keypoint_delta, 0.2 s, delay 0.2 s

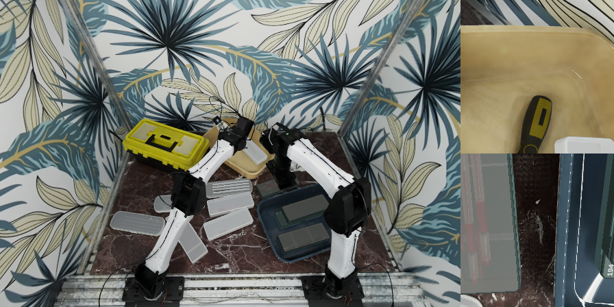R 197 730 447, 11 99 2, 32 -2 -95, 81. L -6 740 698, -24 59 77, 75 -39 53, 50. Camera 883, 1 78 63, 100 -1 0

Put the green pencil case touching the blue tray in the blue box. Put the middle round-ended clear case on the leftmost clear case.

R494519537467505482477496477 L480432447466503498485520463
